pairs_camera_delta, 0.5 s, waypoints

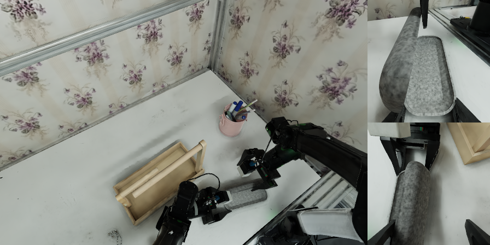R 220 184 688, -55 62 56, -35 -78 51, 92. L 144 282 704, 90 2 45, 24 82 -52, 62. Camera 758, 0 -53 -85

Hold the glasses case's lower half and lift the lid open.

R: position x=-6 y=-19 z=+4 rotation rx=+0.5 ry=-0.7 rz=-0.2 grip=-1 | L: rotation rx=+0.0 ry=-0.1 rz=-0.1 grip=-9
